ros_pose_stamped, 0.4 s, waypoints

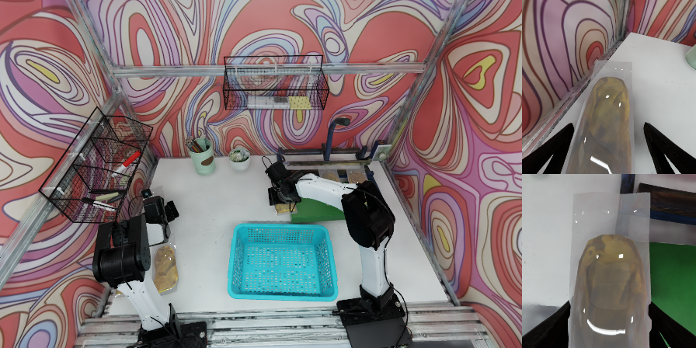R 418 -102 74, 46 -2 -89, -1 -100 2, 73. L 441 399 48, 76 33 -57, 39 -92 0, 92. Camera -142 52 880, 65 -8 -75, -13 -99 -1
right_pose: {position: {x: 0.4180, y: -0.1016, z: 0.0744}, orientation: {x: 0.972, y: -0.001, z: 0.236, w: 0.008}}
right_gripper: {position: 0.0725}
left_pose: {position: {x: 0.4413, y: 0.3993, z: 0.0483}, orientation: {x: -0.867, y: -0.177, z: -0.456, w: 0.096}}
left_gripper: {position: 0.0922}

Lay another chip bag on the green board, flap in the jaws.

right_pose: {position: {x: 0.4172, y: -0.1843, z: 0.0976}, orientation: {x: 0.958, y: -0.041, z: 0.285, w: 0.012}}
right_gripper: {position: 0.0318}
left_pose: {position: {x: 0.4412, y: 0.3993, z: 0.0482}, orientation: {x: -0.867, y: -0.176, z: -0.456, w: 0.095}}
